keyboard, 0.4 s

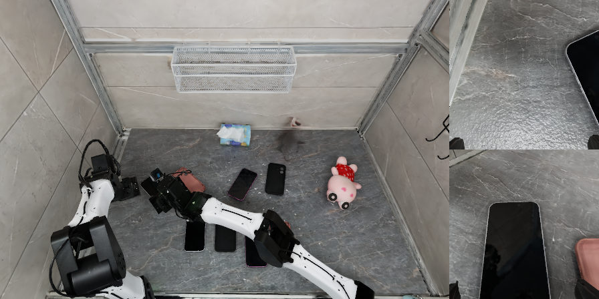R -235 839 486, -58 55 60, 71 -1 71, 83. L -368 800 451, -15 91 38, 93 0 36, 90. Camera 899, 0 77 63, 100 0 0

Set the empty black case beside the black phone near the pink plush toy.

R> w1 x1
